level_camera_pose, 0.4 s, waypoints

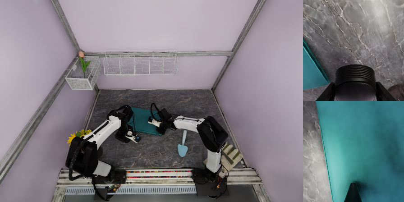R 42 869 431, -44 88 18, 37 0 93, 0. L -173 803 340, -1 100 -2, -45 -2 -89, 58. Camera 900, 0 78 63, 100 0 0
R510717358456588518537500593000 L457701335499600498455498411058

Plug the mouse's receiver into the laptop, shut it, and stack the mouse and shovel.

R512716358458589518539500592000 L457701335499600498455498411018
